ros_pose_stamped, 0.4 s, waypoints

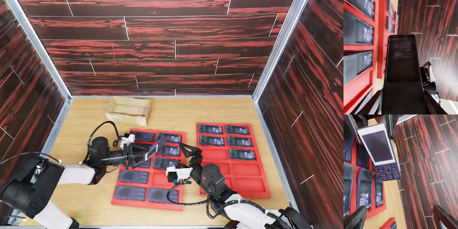R 266 -105 165, 78 61 -12, 30 -21 93, 89. L 280 36 142, 19 -97 -13, 10 -12 99, 53. Camera -109 -79 879, 63 1 -77, 0 -100 -1
right_pose: {position: {x: 0.2661, y: -0.1051, z: 0.1646}, orientation: {x: 0.444, y: 0.602, z: 0.638, w: 0.181}}
right_gripper: {position: 0.0890}
left_pose: {position: {x: 0.2802, y: 0.0364, z: 0.1423}, orientation: {x: 0.746, y: 0.101, z: 0.040, w: 0.657}}
left_gripper: {position: 0.0535}

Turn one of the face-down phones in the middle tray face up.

right_pose: {position: {x: 0.2685, y: -0.0228, z: 0.1636}, orientation: {x: 0.330, y: 0.680, z: 0.623, w: 0.202}}
left_pose: {position: {x: 0.2765, y: 0.0355, z: 0.1641}, orientation: {x: 0.710, y: 0.134, z: -0.014, w: 0.692}}
left_gripper: {position: 0.0123}
